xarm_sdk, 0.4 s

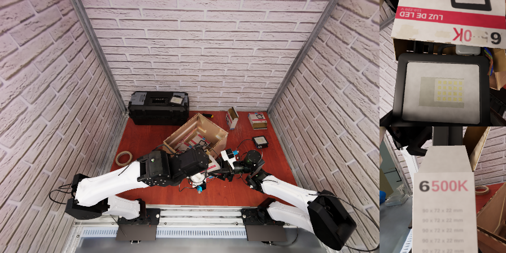R 153 -33 240, -7 100 0, 97 7 -22, 37. L 169 53 344, 71 -31 -63, -18 78 -60, 91. Camera -128 71 893, 63 -1 -78, 0 -100 2
right.set_servo_cartesian([153.2, -32.5, 239.6, -89.7, -77.5, 3.9])
right.set_gripper_position(341)
left.set_servo_cartesian([169.3, 53.3, 344.0, -136.5, 29.8, -141.5])
left.set_gripper_position(827)

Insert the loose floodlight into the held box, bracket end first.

right.set_servo_cartesian([153.2, -32.6, 239.9, -89.4, -77.5, 3.6])
right.set_gripper_position(321)
left.set_servo_cartesian([169.8, 46.0, 351.9, -139.7, 31.7, -143.6])
left.set_gripper_position(457)
